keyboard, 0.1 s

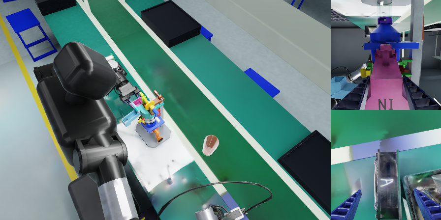R 268 1095 97, 46 86 20, 39 1 -92, 83. L -159 1041 694, 60 25 -76, 78 0 62, 53. Camera 1228, 0 84 53, 100 0 0

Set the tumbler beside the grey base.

R> d2 f4 w2
